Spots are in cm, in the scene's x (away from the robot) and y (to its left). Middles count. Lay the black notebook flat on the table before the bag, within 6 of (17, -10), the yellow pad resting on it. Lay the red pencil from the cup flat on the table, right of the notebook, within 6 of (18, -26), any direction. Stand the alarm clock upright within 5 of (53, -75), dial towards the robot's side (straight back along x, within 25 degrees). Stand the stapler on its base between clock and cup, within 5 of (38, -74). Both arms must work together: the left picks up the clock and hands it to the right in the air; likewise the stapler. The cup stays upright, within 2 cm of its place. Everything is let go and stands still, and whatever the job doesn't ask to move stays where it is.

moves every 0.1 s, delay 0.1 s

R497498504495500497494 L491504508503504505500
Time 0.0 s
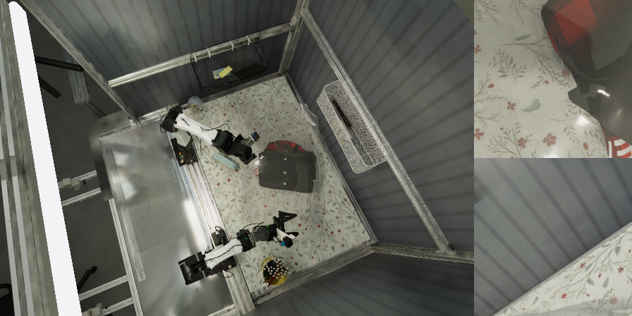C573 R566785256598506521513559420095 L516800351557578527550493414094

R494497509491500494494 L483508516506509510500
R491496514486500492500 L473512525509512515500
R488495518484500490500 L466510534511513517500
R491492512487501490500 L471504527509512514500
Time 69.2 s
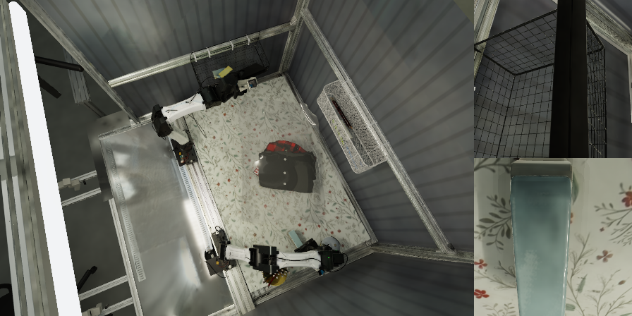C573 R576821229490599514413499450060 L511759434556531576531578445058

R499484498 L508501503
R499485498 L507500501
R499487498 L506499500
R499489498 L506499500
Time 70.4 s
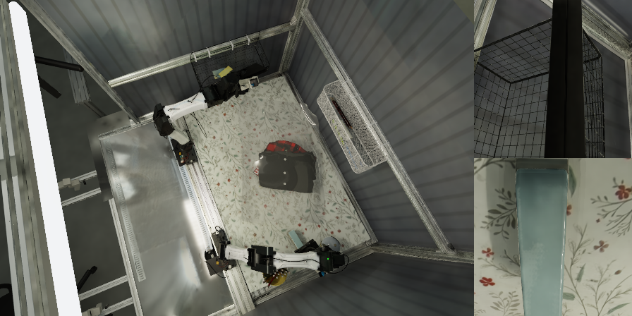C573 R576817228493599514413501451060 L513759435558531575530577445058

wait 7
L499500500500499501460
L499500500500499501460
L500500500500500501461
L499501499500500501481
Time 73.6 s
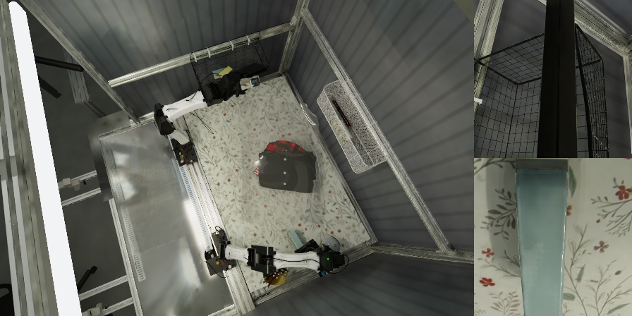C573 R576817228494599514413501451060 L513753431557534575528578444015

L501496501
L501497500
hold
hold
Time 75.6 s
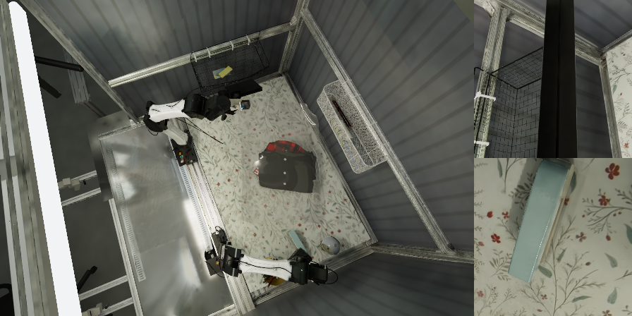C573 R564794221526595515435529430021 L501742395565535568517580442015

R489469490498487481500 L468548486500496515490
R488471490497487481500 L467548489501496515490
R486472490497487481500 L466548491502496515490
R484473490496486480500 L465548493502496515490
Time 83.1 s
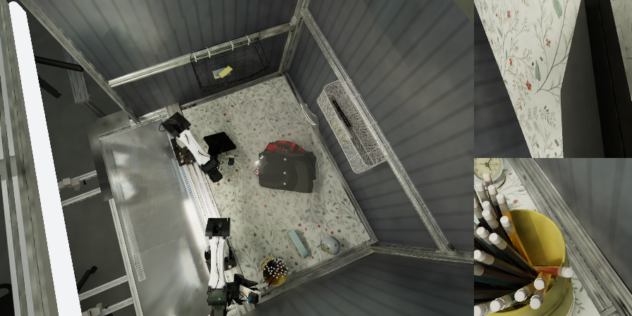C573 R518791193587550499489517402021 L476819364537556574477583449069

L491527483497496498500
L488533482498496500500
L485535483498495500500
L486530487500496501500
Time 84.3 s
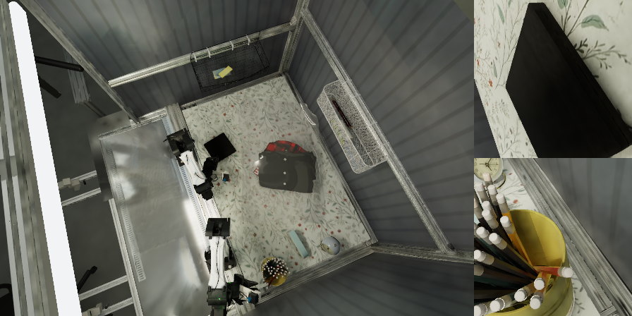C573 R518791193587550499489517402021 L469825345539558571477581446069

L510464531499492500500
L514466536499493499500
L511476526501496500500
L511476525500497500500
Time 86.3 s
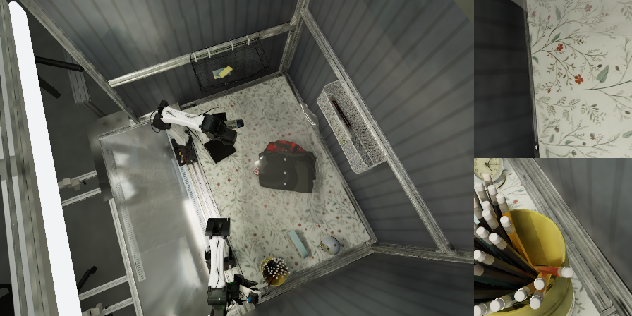C573 R518791193587550499489517402021 L484781387525569568518565427069

L504481519493497497500
L505476525492495495500
L506482518494497496500
L507483517494499495500
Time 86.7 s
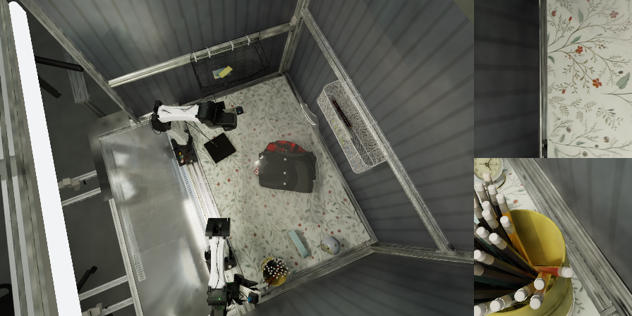C573 R518791193587550499489517402021 L483772397523571567528561426069

L508483520493499495500
L509476527492496492500
L512482518493498493500
R502501498502500499500 L515485518493500493500
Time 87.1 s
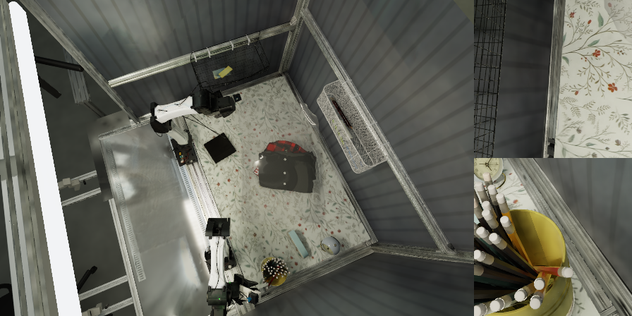C573 R518791193587550499489517402021 L481763405523572565537556426069

R504502496503500497500 L516488522493500493500
R506503495505500496500 L515482532492497491500
R506502496504500496500 L517486523494499491500
R507502498505500495500 L519488524494500490500
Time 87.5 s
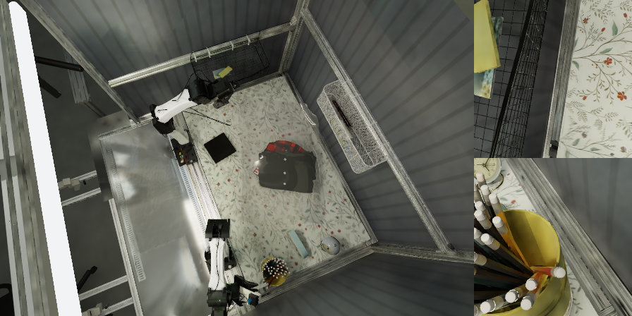C573 R518791191587549500489518402021 L480757414523574563545550426069

R507503498506500494500 L518491528494500490500
R508505499508500493500 L517486538494498488500
R508505500508499493500 L519488531495500489500
R508505500507499493500 L522494532495501489500
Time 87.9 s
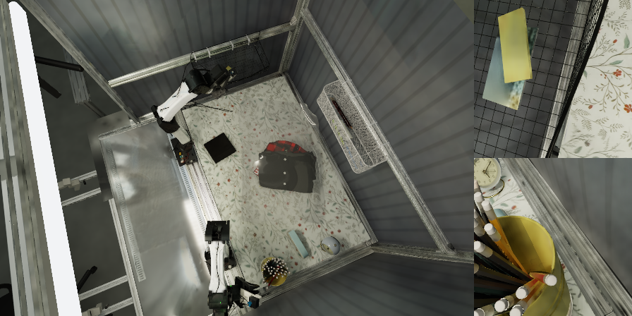C573 R519792190588547501489521403021 L479754422523576561551544427069

R508504500507499493500 L522501535494500490500
R508505500508499493500 L520502541494498489500
R508504501507499494500 L522502538496499489500
R507504501507499494500 L522504531497500491500
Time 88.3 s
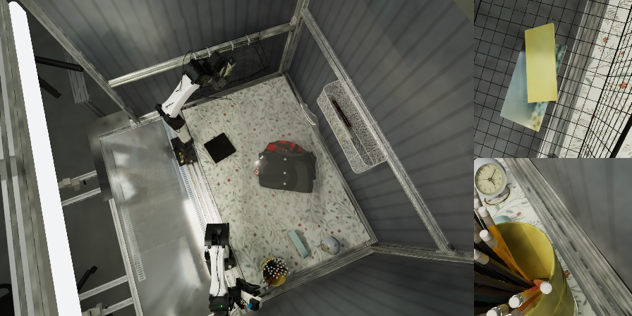C573 R521793189590544504491527404021 L480755434523579558559536428069

R507504502506500495500 L521506525498501492500
R506504502507500495500 L519507523498501493500
R505504503506500496500 L518507521499501494500
R505503503506499496500 L518507520499501494500
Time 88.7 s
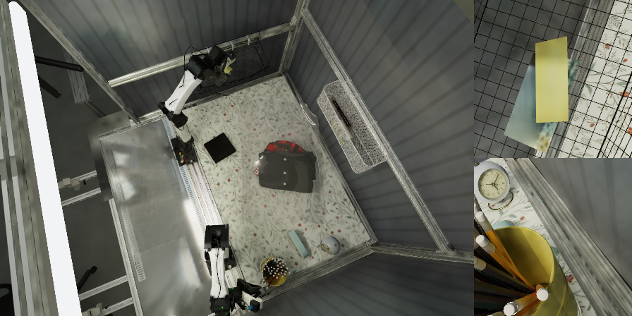C573 R522794189591542505491529405021 L480756439523580556561533428069

R505504503506499496500 L518508519499501495500
R505504503506499496500 L517508519499500495500
R504504503505499496500 L517509519499500495500
R504503504505499496500 L516509519499500495500
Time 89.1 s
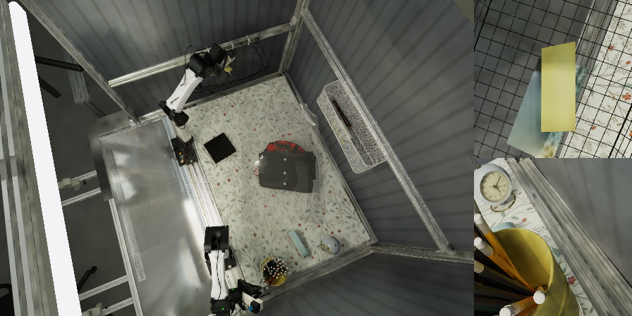C573 R522794188591541506492531405021 L480758441522580555562532428069

R504503504505500496500 L516507517499501495500
R504503504504500496500 L516507514499501496500
R503502504504500497500 L517506512499502496500
R502501503503499498500 L516504511500502495500
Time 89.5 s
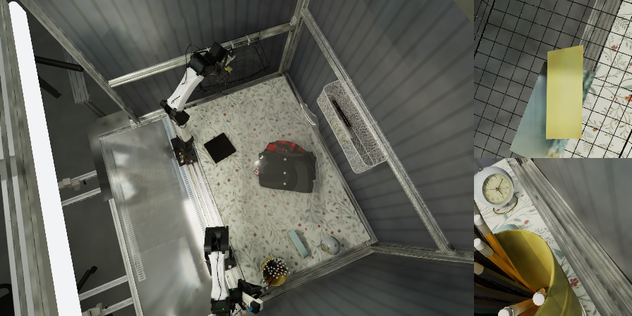C573 R523795189592540507493533406021 L480759443521581555563532429069

R502499502 L516502510500502495500
R501500502 L515502510501502495500
L514502510501501496500
L510501508501501497500
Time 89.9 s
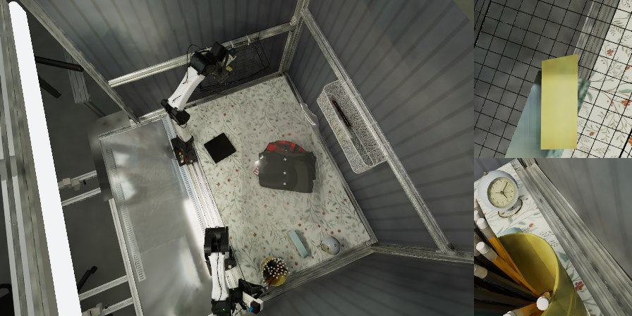C573 R523795189592538508494535406021 L482760444523581554563530428069

L505501505
L502501502
hold
hold
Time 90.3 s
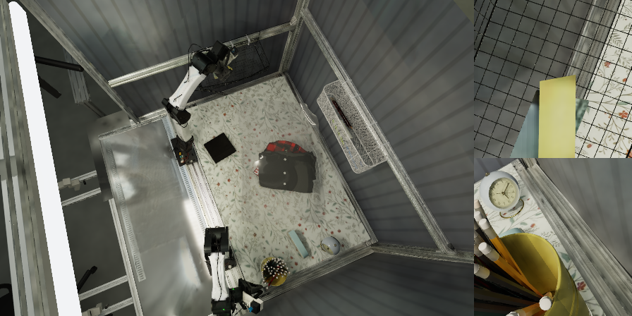C573 R523795189592538508494536407021 L485760446526580555563529428069

L499500498
L498500499
L499500499
L499500499
L499499499
L499499499
L499499498
R502501499 L499499498500500500470
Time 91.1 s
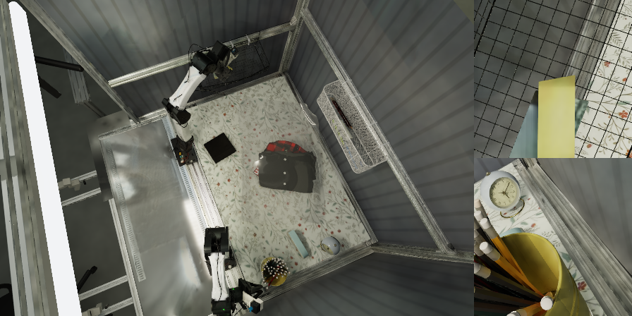C573 R523795189592538509494536407021 L485760446525580555563529428069

R504502498500501500500 L499499498500500500470
R506503498 L499499498500500500485
R506502498
R507500497
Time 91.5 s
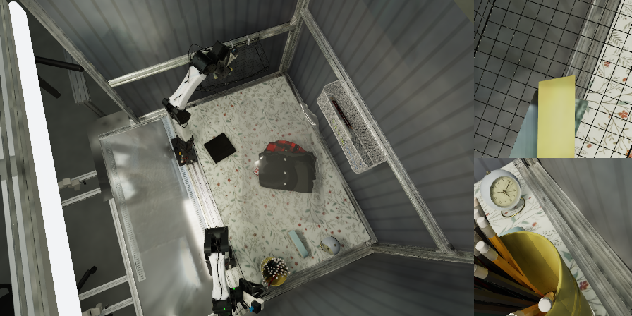C573 R524797190592538509494537407021 L485760446525580555563529428040

R507499497497501499500
R507499497 L500505501497499502500
R507499497 L500511505495498505500
R507498497 L503516509494498506500
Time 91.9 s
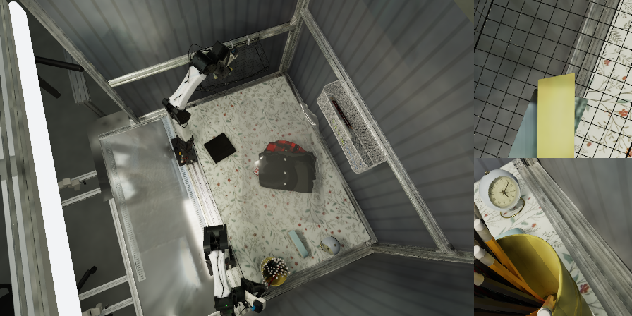C573 R526797190592538509494537407021 L484760445525580554563529428040

R507498497 L505521513493497508500
R507498497 L505524516493496508500
R507499496 L505522517493496508500
R506498496 L501515513496496506500
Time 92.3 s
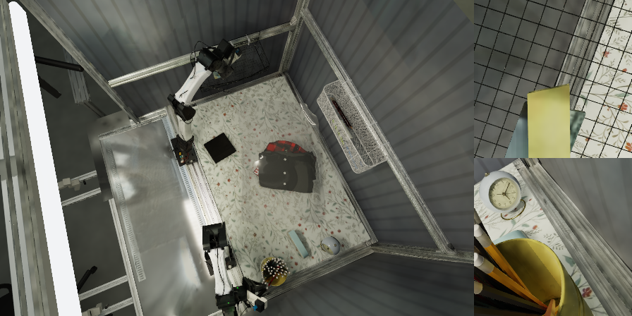C573 R528798190592537510494538408021 L488766449519586548561528426040

R506498496497502500500 L500513513498496504500
R506498496497502500500 L498512511499496503500
R505498496497501500500 L498510511499496502500
R504499495497501500500 L500513513499496502500
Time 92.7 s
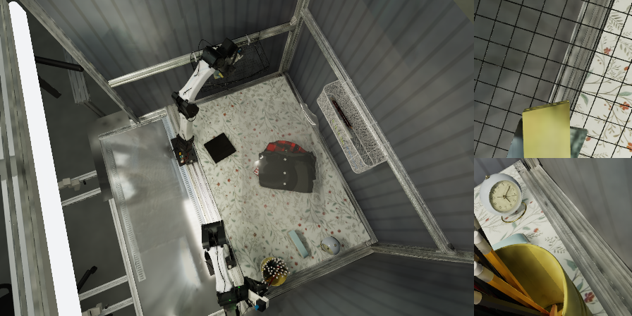C573 R530798191593537509494538408021 L488768450517587547561528426040

R504500495497501500500 L501516514499497502500
R505501496497501501500 L502517514499497502500
R504500496496501501500 L502514513500497502500
R504499496496501501500 L502512512500497501500
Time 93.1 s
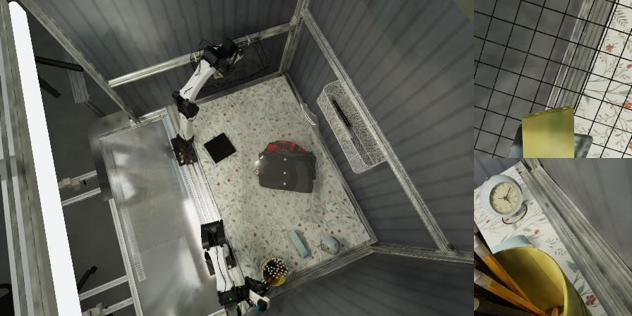C573 R531799191593537510494539408021 L488770451515588546561528426040

R504499497496501501500 L502513512500497501500
R504500498496501501500 L501516512500497502500
R503500497496501501500 L500512511500497501500
R502499495495501500500 L500508510
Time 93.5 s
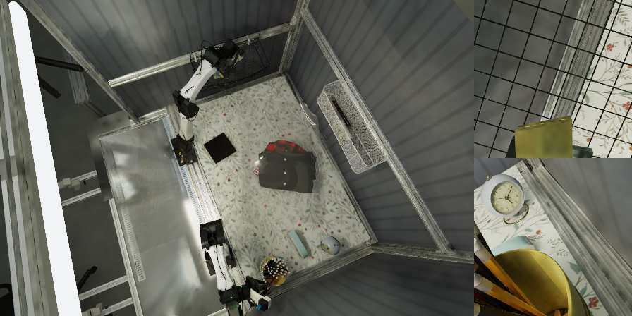C573 R532799192592537510495539408021 L489774452514588544561528426040

R501499495496501500500 L500503510502497500500
R501499495496501500500 L500504509
R501499495496501501500 L499504508
R501499496496501501500 L499504508
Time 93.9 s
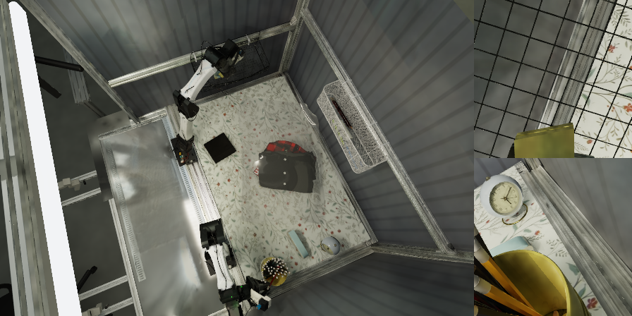C573 R532799191593537510494538408021 L489774453514588545561528426040

R501499497497501501500 L499503507
R500499498 L499502505
L500503503
L500504502
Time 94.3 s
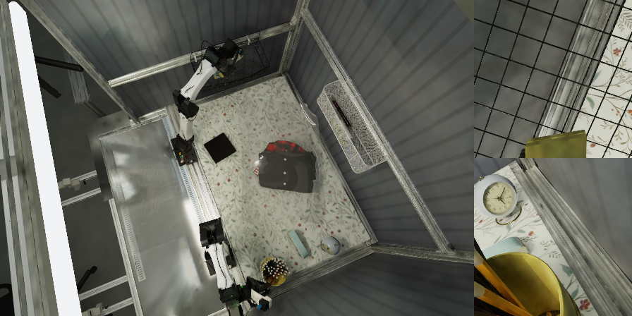C573 R532799190592538508493536407021 L488774454514587547563529428040

L501504501
L501503501
hold
hold
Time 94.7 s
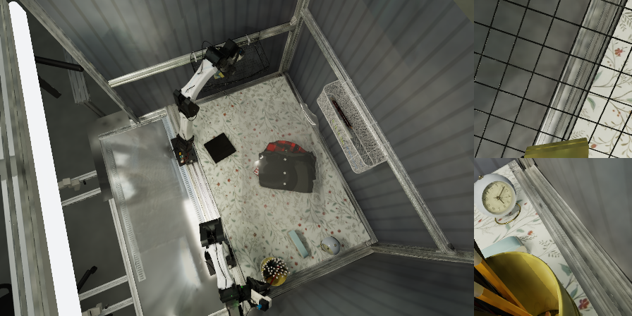C573 R532799190592538508493535407021 L489775455513588546563529428040

hold
hold
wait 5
R500500500501500500479 L499498499500501500460
R500500501500500500479 L500498499500501500460
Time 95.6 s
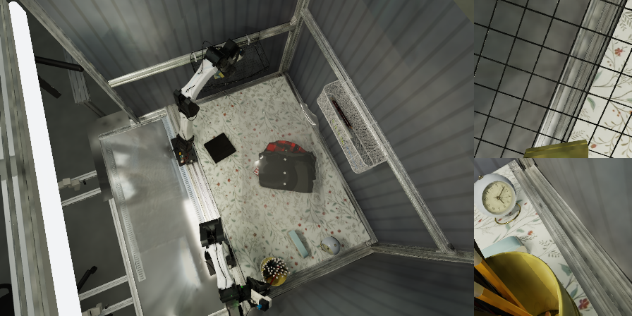C573 R532799190592538508493535407007 L489775455513588546563529428026

R500500501500500500494 L500499499500501500474
L500499499500501500474
L500500499500501500474
hold
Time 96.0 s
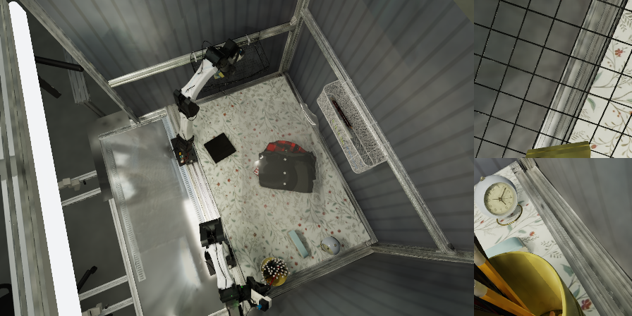C573 R532799190592537508493536407005 L489775455513588547562529428027

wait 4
R494491499502502502496 L498487492
R488481499505505504496 L496474485501501498490
R484469497505507505496 L491459474506502492490
R483461494505508505496 L488455466510504488490
R483459495504509505496 L479453453509503488490
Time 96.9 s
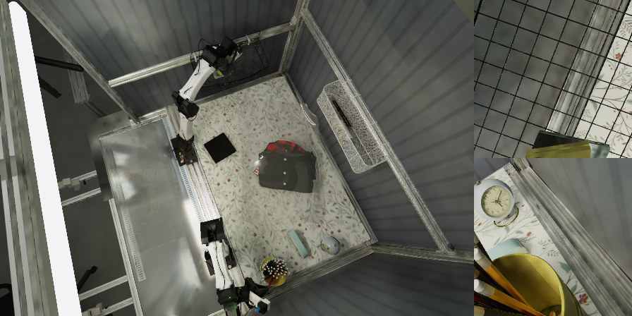C573 R529793189591541504487537408005 L486768452516586549563530428027

R483460497504510506496 L477443449511502487490
R485464500504510507496 L485457450507500489490
R487466502504510507496 L492481451501498493490
R488469503503510506496 L497498454497497496490
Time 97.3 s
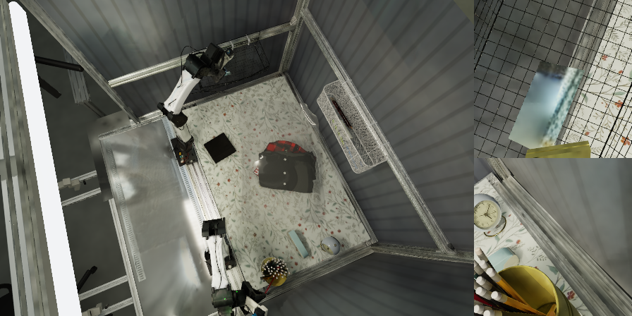C573 R524780186589546494476535409005 L480752437528577557564529429027

R489469504503511506496 L499513458495496498490
R490468504502512507496 L499518460494495498490
R491466503501513507496 L499520461495494497490
R493476503501510505496 L499511474497494497490
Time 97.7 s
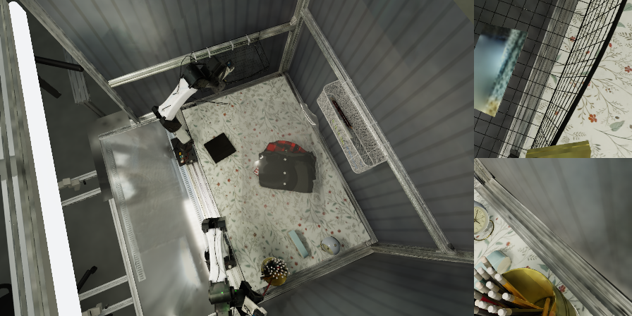C573 R521769186584552483463530412005 L481758420530581550563523426027

R495475505499510505496 L499514478498494497490
R497472508498510506496 L501519479497495497490
R498462510495511507496 L502528474496496498490
R497468508495510505496 L504518480498496496490
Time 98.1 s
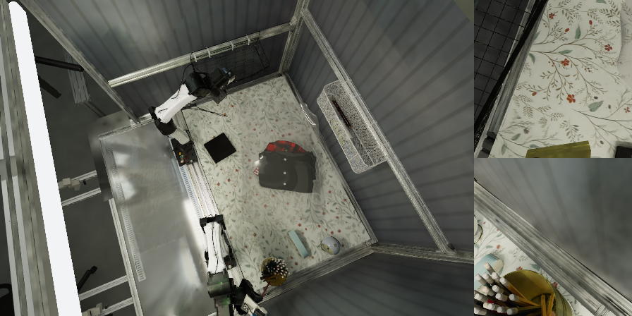C573 R520760188578556474455523414005 L481766411528585545563520425027

R500472511496505503496 L504517483498495495490
R504474514496499502496 L504520483498495495490
R509467519493494502496 L504528479497496497490
R507473514495495501496 L504521484498496497490
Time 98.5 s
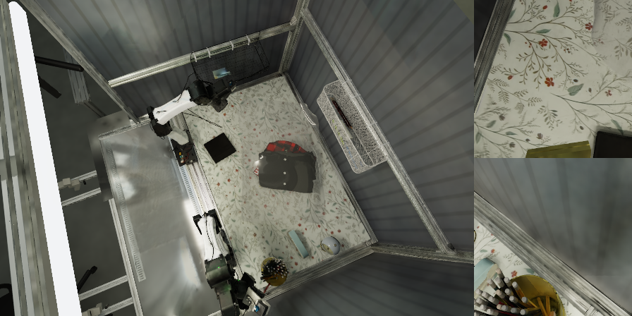C573 R521751193577556470455514412005 L481774405528587542563516424027

R506479516496494501496 L504521486498496496490
R506483519497492502496 L504524485498496496490
R508481524495489502496 L503531480497496497490
R506483518496492501496 L503522484497496497490
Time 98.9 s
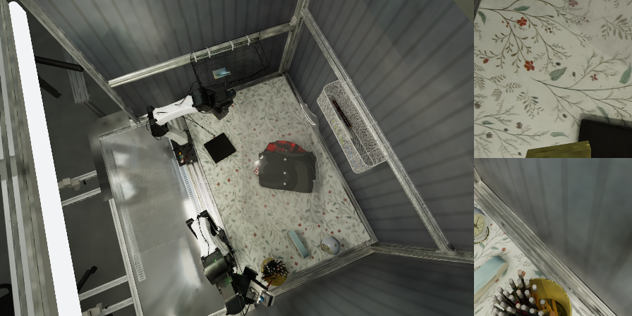C573 R524743202580555475467506406005 L481785397526589537563513424027

R503488518497493501496 L504523485497496496490
R503493520498492502496 L504525484496496495490
R505493525498488503496 L502533479495497497490
R503494518498492502496 L503524483496497497490
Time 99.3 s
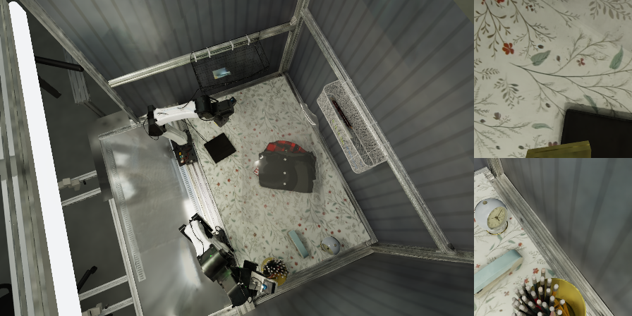C573 R525740209581556482477502403005 L481794393525591534564511424027

R502496516499493502496 L504524482496497496490
R501499517499492503496 L504527481495497496490
R501498523499489503496 L501534477494497497490
R501497517499492502496 L502526482495497497490
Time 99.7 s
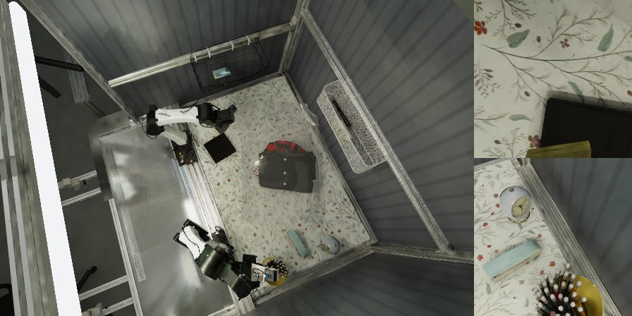C573 R526740217581559493493498400005 L481806386523593530565508424027

R501499516499493502496 L502525481495497496490
R501502516499492502496 L502527480494497496490
R501503521499489503496 L500534477494498497490
R501502514500493502496 L500526482495498498490
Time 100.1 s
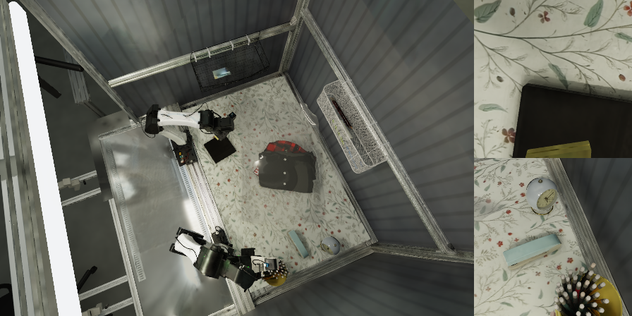C573 R526741224579561501505496400005 L480814381523594526565505424027

R500505516500492503496 L501526482495498497490
R500507519500490504496 L501528481495498497490
R499509524500488504496 L498532480495499499490
R498511525499487505496 L498530484496499499490
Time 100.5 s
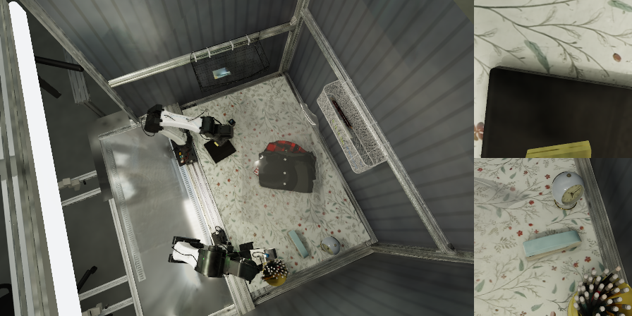C573 R525743232575564514522495402005 L478826375522595521564502423027

R498512524499488505496 L500525489497498498490
R498511522499490504496 L501523492
R499510518500492504496 L500519495499499500490
R499506514500495503496 L500515497
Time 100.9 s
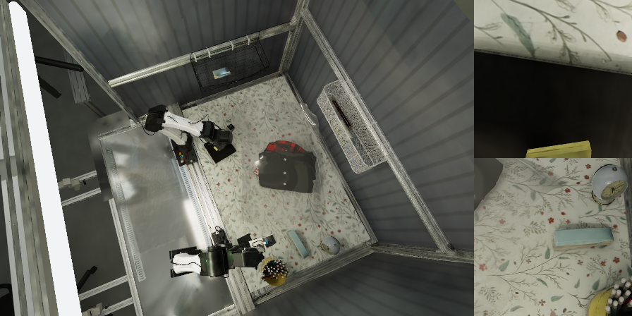C573 R524748241568569525539495408005 L477833372522596519565500424027

R500503511500496502496 L499512498
R500503510501496502496 L497510498
R502504508501497502496 L496509498500499502490
R502505509501497502496 L496509499
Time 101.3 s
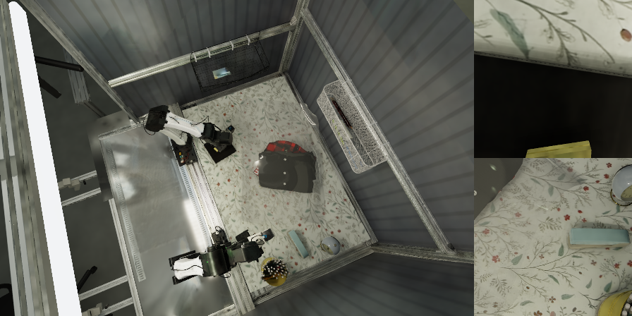C573 R523749244565570528544495410005 L477836372523596519565500424027

R501504511500496502496 L495509499
R501503510501496502496 L494510499
R503501507 L495508499
R504501504 L496506499
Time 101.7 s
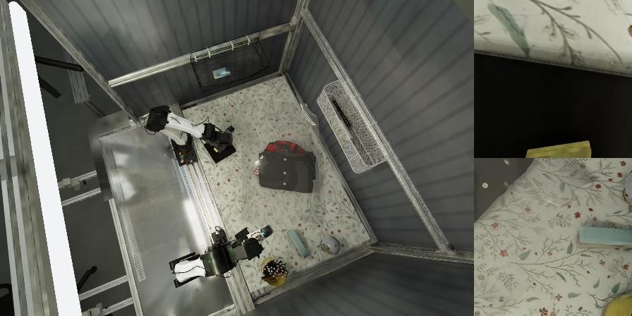C573 R522750246563571531549495413005 L477838372522596519565500424027

R504501504 L497504499
R504500503 L496503499
R504500503 L495504499
R504500503 L495504499
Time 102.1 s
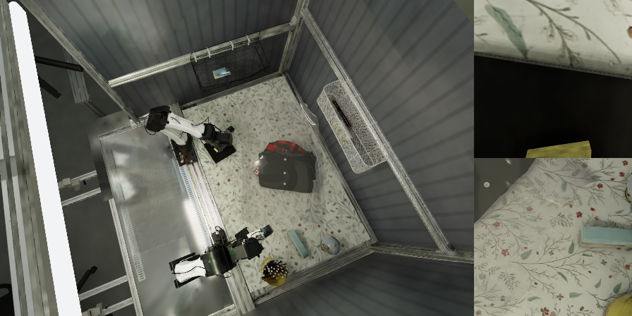C573 R522750247562572532549496413005 L477838372522596519565500424027

R505500503 L495503499
R504500502 L497502499
R503499502
R502498501
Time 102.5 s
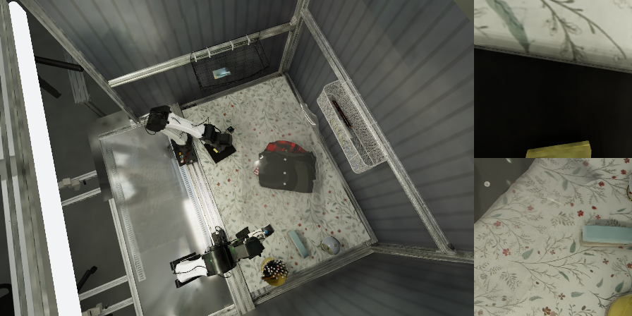C573 R523751247561573531549497413005 L477839372521596519565500424027

R501498500
R501498501
R501498500
R501498500
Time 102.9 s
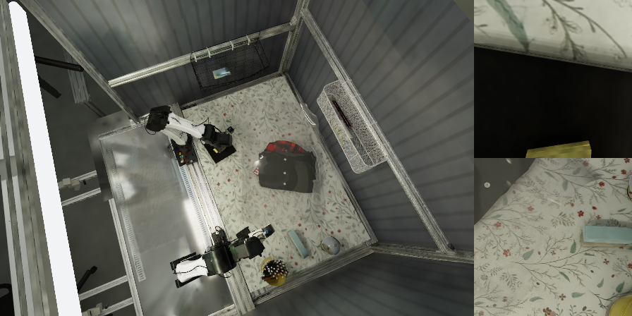C573 R523751247561572532548497412005 L477839372521596519565500424027

hold
hold
hold
hold
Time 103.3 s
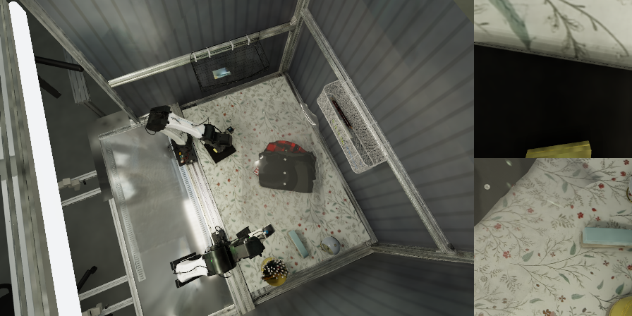C573 R523751247562572532548497412005 L476839372521596519565501424027

hold
R497505509498495501496 L500500501501501501521
R494510518497490503496 L500500501500500501521
R489517529496484506496 L496489502501500502519
R488521533495483508496 L493477503501500503500
R492517524496488507496 L495476503
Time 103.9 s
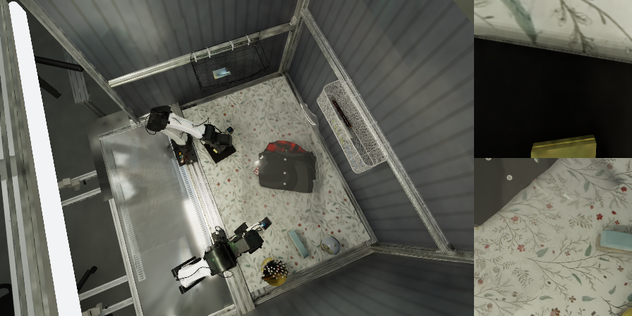C573 R520753254555574539561497421005 L475839372518597519565503424047

R492517524495489507496 L494471510503497501500
R489517527495488507496 L488471517504494501500
R487515526496488506496 L487473518505493502500
R486516527495488507496 L484471524506490501500
